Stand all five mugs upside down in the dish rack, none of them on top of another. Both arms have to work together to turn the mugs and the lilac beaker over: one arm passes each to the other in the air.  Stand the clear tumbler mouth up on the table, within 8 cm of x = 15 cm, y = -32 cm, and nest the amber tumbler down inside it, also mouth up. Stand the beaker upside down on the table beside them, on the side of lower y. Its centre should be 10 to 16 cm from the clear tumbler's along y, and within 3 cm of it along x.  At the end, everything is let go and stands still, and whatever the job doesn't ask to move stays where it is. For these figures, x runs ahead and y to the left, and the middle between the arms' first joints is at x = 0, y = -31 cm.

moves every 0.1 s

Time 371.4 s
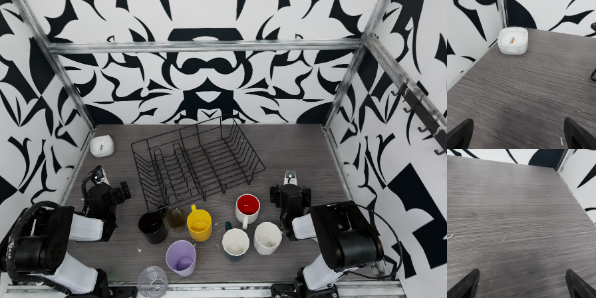C551 R564711370526547584596478483096 L391707371466540585593503536095

L505497497497503500460
L510494493495505501460
L517488488491509502460
L521486484489513503481
L525489479484516504490
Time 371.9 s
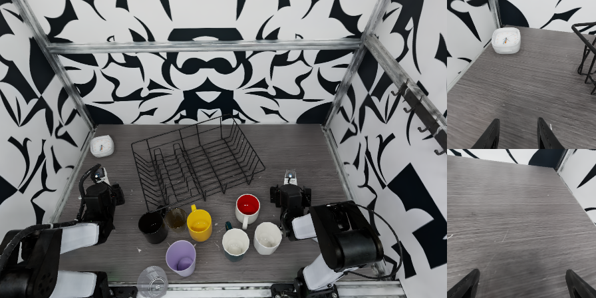C551 R564711370526547584596478483096 L395702367473544585596505528038

L527492476481518504500
L530492472478520505500
L532492469477521505500
L533493465477521506500
L533495462476521506500
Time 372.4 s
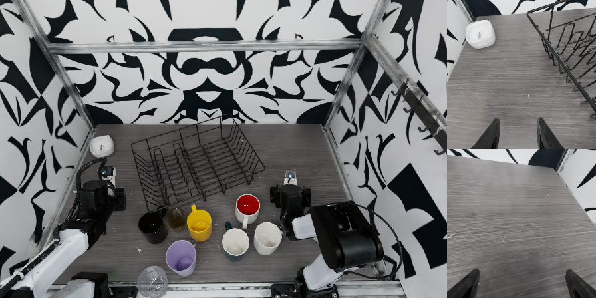C551 R564711370526547584596478483096 L407695358490559580599512503038

L523499468480516505500
L522497468481515505500
L524495466481515505500
L522492471485513504500
L523488471486513504500
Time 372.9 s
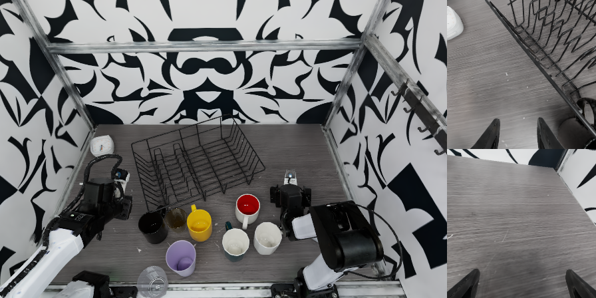C551 R564711370526547584596478483096 L417692348502574567597515481038

L524490468484514504500
L520491472487512504500
L522491472486513504500
L524495469483513505500
L519495475486511504500
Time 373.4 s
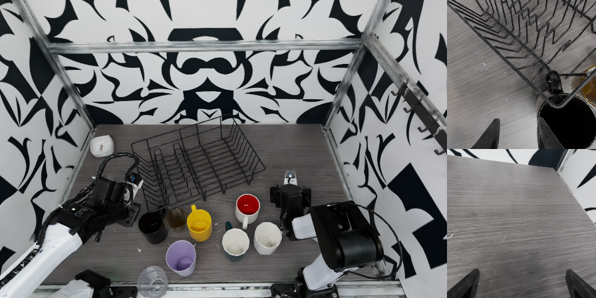C551 R564711370526547584596478483096 L428689338510584553590515460038

L521496475485511504500
L522499473483511504500
L518498479486509504500
L518499480487509503500
L516500481487508503500
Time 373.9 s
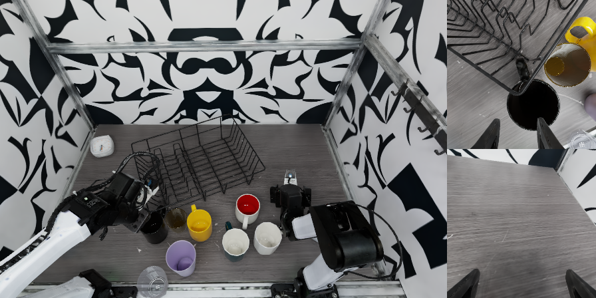C551 R564711370526547584596478483096 L436689332512592537582511445038

L516500483487508503500
L516500485488508503500
L512500486489507503500
L510500487491507503500
L508499489492506502500
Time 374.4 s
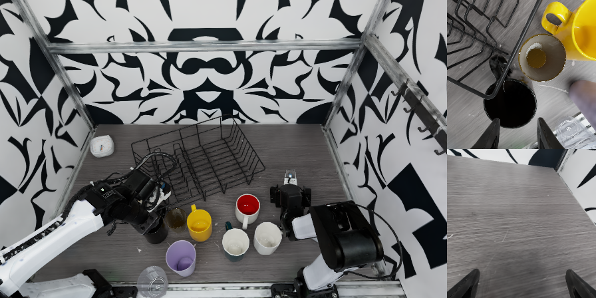C551 R564711370526547584596478483096 L443690328513596524576506435038

L505498491493504502500
L505498492494504502500
L506499492494505502500
L507500491493506502500
L505500492494506502500
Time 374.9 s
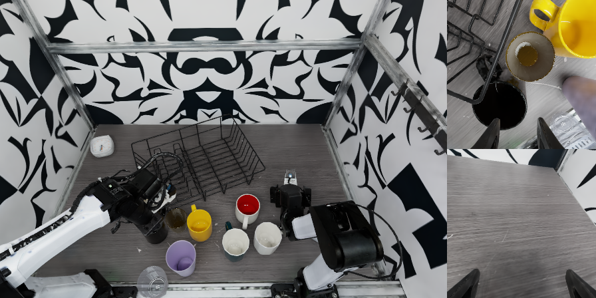C551 R564711370526547584596478483096 L446691326513598517573503432038

L503498494495504502500
L500497494497503502500
L499496495497502502500
L499497495498502501500
L498497496498502501500
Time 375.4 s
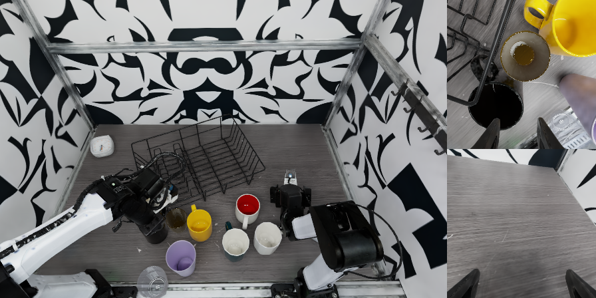C551 R564711370526547584596478483096 L447691326512598515572502430038

L499498496
L499498497
L499499498
hold
hold
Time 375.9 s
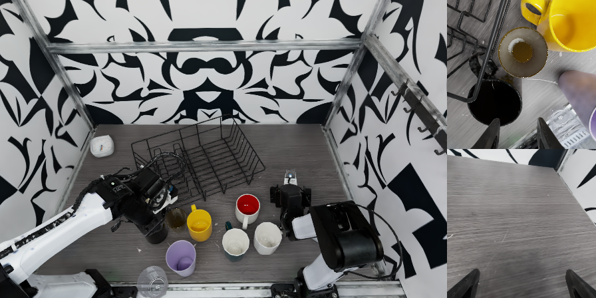C551 R564711370526547584596478483096 L446690325512598513571501429038

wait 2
L500507500
L500514500
L501524500499501500500
L501532499
L502534501
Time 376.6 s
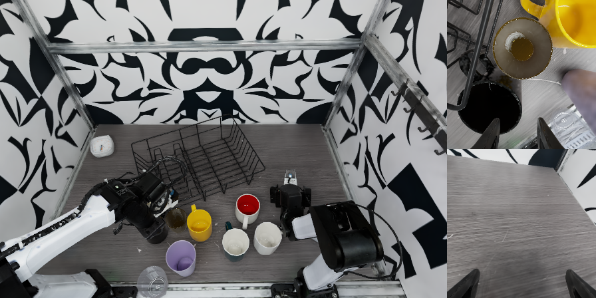C551 R564711370526547584596478483096 L445696324510599512570501429038

L502533503
L503526504
L503520505
L503513505
L502509504
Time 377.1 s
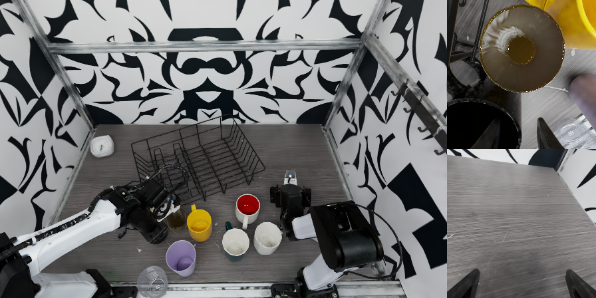C551 R564711370526547584596478483096 L446704324511599512570501428038

L501507502
L500507500
L499507499
L499506499
L500503500
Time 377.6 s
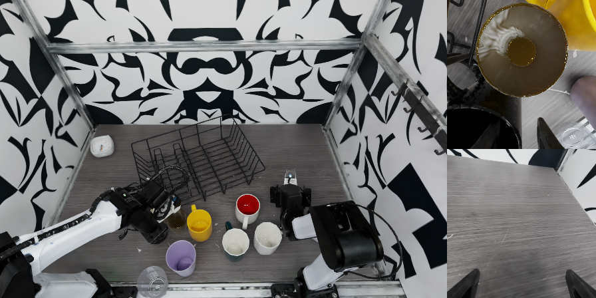C551 R564711370526547584596478483096 L446705324511599513570501428038

hold
L500500500500500500462
L499500500499500500462
L499500499499500500483
L499500499499500500494
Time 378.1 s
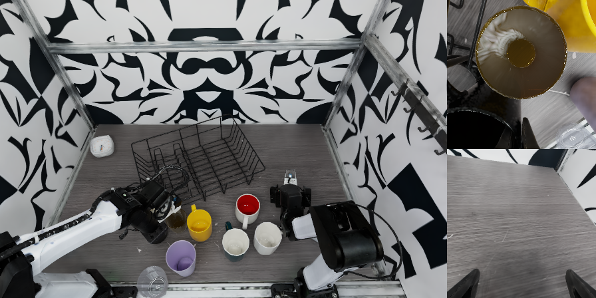C551 R564711370526547584596478483096 L447705324512598513570501428007

L499500499500500500494
L499500499500500500494
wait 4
L498498494
L497496488
L493495474
L489493463
L490493470
R497495500498499503500 L490490471499497501494
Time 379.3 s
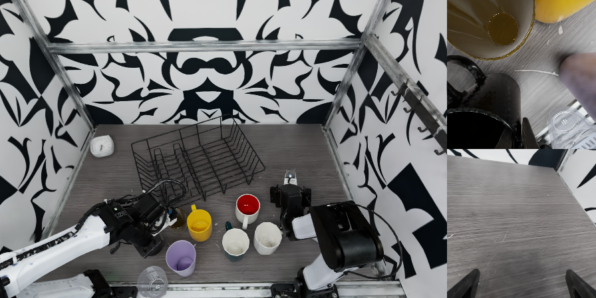C551 R564711369526548584596478483096 L444705314513599510567499426007

R494490499497497507500 L492487473500496501494
R488483498496495512500 L493477477502497500494
R483478498496494516500 L492469484502496500494
R479482494493493519500 L493459495502495501494
R477488490491493520500 L497449503503495501494
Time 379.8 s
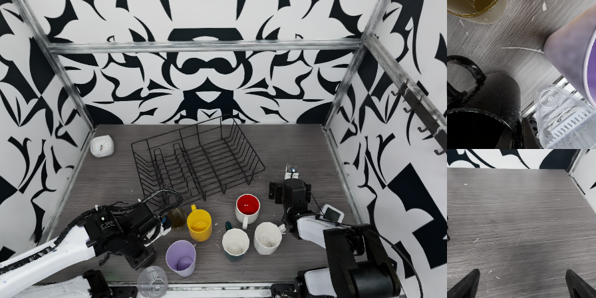C551 R558702369513552584599491490096 L442697305512599508568497426007

R481495489490494517500 L500454507505496500494
R479494488490493518500 L502455507504496497494
R476490487490492521500 L501456505503496494494
R480489490493494517500 L501464505503496495494
R477485489494493519500 L507462509503495488494
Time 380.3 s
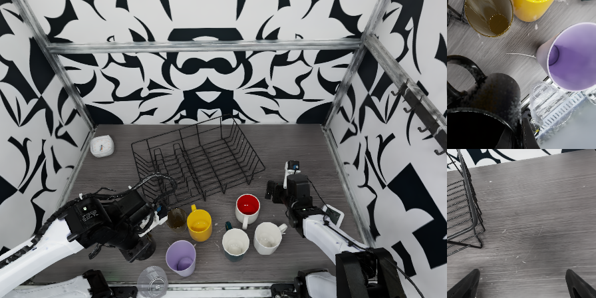C551 R551698365495560580599511498096 L443683306517598510569495428007

R473484487492492521500 L510461511503495484494
R469479485491491524500 L516456516503494478494
R466473486492490526500 L523452520505495473494
R465473484492490527500 L528454522506496471494
R465475482490489527500 L532455525507497469494
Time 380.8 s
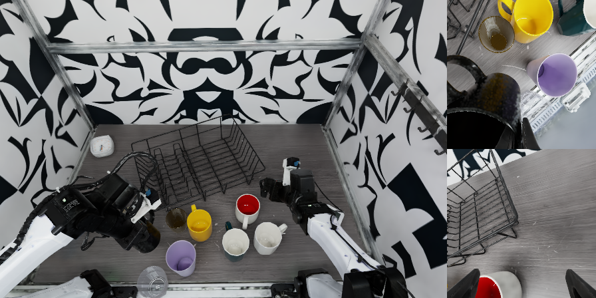C551 R541691361471562573593537505096 L446674310535593510575479438007

R464475481490489527500 L537455529508497467494
R464472482490489528500 L540453533510497465494
R464470482491489528500 L542452536511497464494
R464468482491488528500 L544453537510496464494
R464467483491488528500 L544456537509496464494
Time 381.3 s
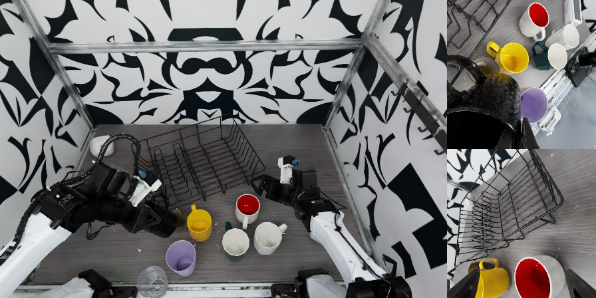C551 R530683356445556561576565509096 L455667319561578516570456444007

R464465483491488528500 L543459537508496464494
R464464482491488528500 L542458537509496463494
R464463482492488528500 L541454538510496462494
R463461483493487528500 L540449537511496461494
R464458484495487528500 L538445537512496461494
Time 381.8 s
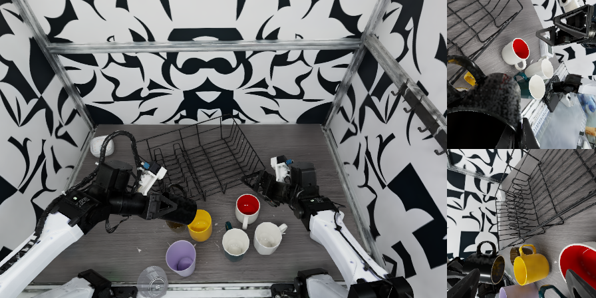C551 R519674351423542548551586506096 L466666329579557522559434454007

R466458485495487528500 L535442535512497461494
R467461484495487528500 L532439533513497461494
R477472487496490520500 L524440525514499468494
R480478487496491518500 L520438522515499470494
R482479490496492517500 L518436519516500471494
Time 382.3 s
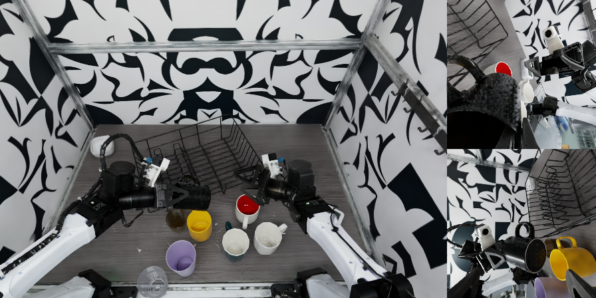C551 R509664348410522538526597504096 L473664338590534528543418461007

R482482490497492516500 L516440517516500473494
R484484491497492514500 L513444514515500474494
R487483492498493512500 L511445511516500475494
R489484492499494511500 L510444509517501477494
R490487492499495510500 L509444507518501478494
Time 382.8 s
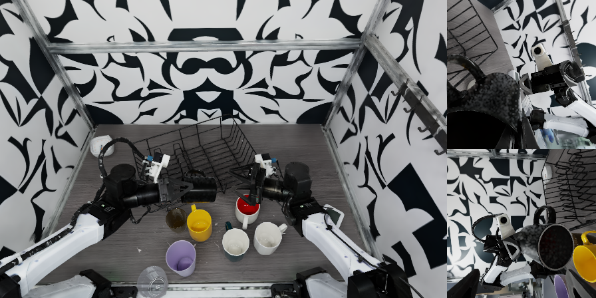C551 R504659346406510532510599500096 L477662343593520532531411466007

R493492493500496507500 L507444505518501481494
R493492494500496507500 L506446504518501481494
R493491495500496507500 L506448504518501481494
R492492494499495507500 L506450505518500481494
R494494494500496505500 L505451502518501483494
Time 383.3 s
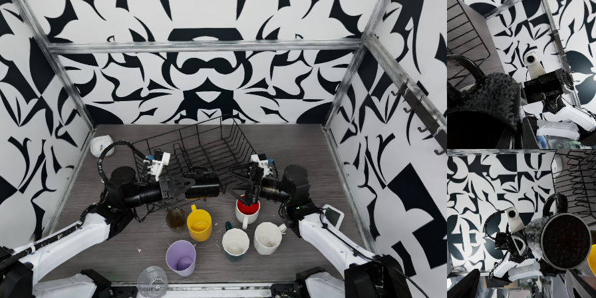C551 R502657345404503529502600498096 L478661345594510534522408466007

R497496495501497503500 L503449500518501485494
R498498496501498502500 L502447499519500487494
R498500496 L501450499518500488494
R499501496 L501452499518500489494
R499502497 L501453498518500489494
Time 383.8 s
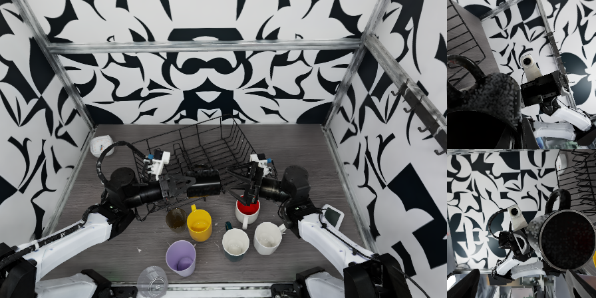C551 R501656344404501528500600498096 L479659345594506534518408465007

R499502498 L501455498517500490494
L500459498516501491494
L499463499514500492494
L499467500512500493494
L499473499510500495494
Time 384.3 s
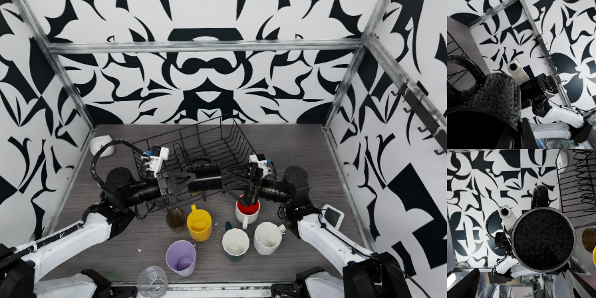C551 R501656344404500527500600499096 L479651345594497533513411456007

L499482500507500496494
L499492500504500498494
hold
L500504501
L501506501
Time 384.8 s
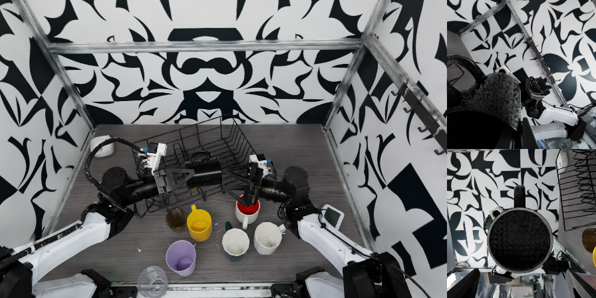C551 R501656344404500527500600499096 L479647344594492532509414450007

L501506501
L500506501
L500506502
L500506502
L500506501
L500506501
L500505501
R495499498 L501506501
R490498497500499499500 L500505501
R483497498499498498500 L500504501
R481496502 L499503501
R478494509500501498500 L500503500
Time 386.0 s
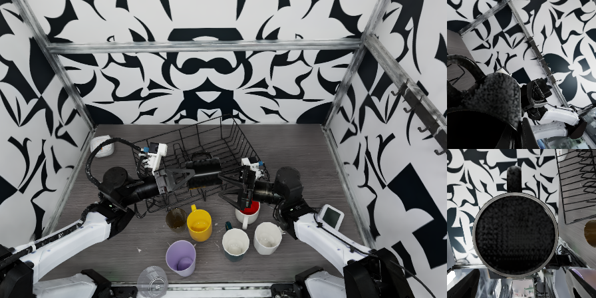C551 R495657340402502521501600496096 L479647345594492532510413451007

R478492514502502498500 L500503500
R481492519502503499500 L500503500
R485492521503504499500 L500503500
R489491520503504500500 L500502500
R492490518504504501500
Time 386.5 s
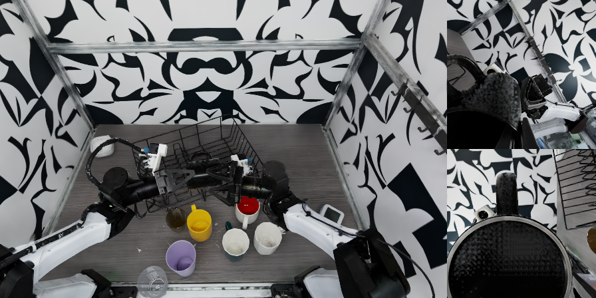C551 R488658345402505520504600493096 L479648345594493532510413451007

R495489516505503501500
R496488515505503501500
R496486514505502501500
R497487514505502502500
R498489514505502502500
